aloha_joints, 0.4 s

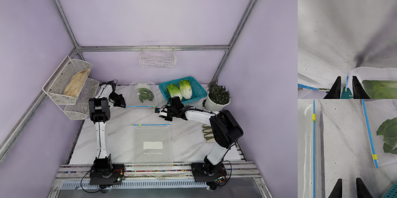R joints 29 98 57 -8 -20 -54, 349 -36 88, 36 60 -71, 92 -11 37, 21. L joints 3 140 122 -74 27 -88, 470 252 42, -2 -46 -89, 100 1 -3, 18. Camera -162 52 874, 65 0 -76, -1 -100 -1
[0.054, 2.449, 2.135, -1.289, 0.474, -1.537, 0.19, 0.514, 1.716, 1.001, -0.139, -0.349, -0.948, 0.22]

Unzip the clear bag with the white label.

[0.050, 2.445, 2.076, -1.221, 0.507, -1.529, 0.18, 0.538, 1.759, 0.995, -0.087, -0.368, -1.002, 0.22]
